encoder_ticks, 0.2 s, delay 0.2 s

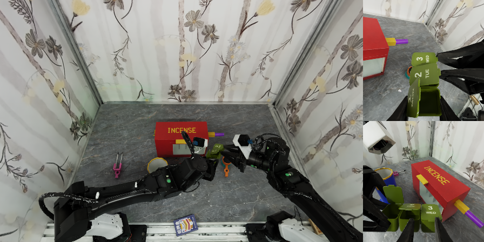R joints 18 51 35 -3 -40 -15, 251 -112 246, 49 83 -26, 87 -50 3, 27. L joints -66 76 54 -5 -18 -41, 216 -54 229, 62 -65 -44, -46 -75 47, 39. Camera -123 75 891, 63 -2 -77, -1 -100 1
2251,2631,2446,2009,1590,1876,27,1299,2918,2657,1996,1847,1577,39

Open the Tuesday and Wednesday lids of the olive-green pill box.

2270,2624,2441,1996,1615,1891,28,1299,2918,2657,1998,1847,1577,34
